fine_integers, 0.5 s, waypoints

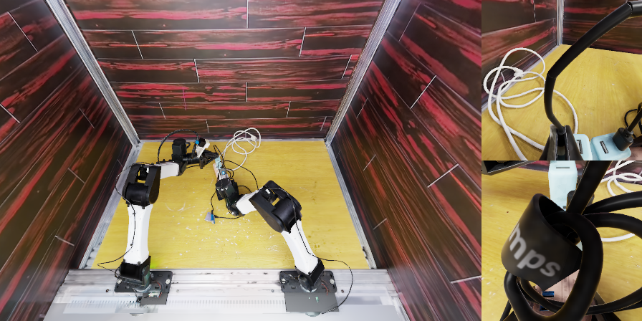R 421 27 30, 82 27 -50, 31 -95 1, 49. L 535 68 112, 30 -94 -18, -95 -31 3, 9. Camera -128 -64 891, 63 1 -78, 0 -100 -1
42137,2749,3015,-25609,-4145,-14828,4855,53467,6828,11195,16040,-11274,12991,871

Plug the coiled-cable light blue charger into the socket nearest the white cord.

42062,2695,2976,-25645,-4127,-14846,426,53553,6431,11218,15943,-11275,13010,0
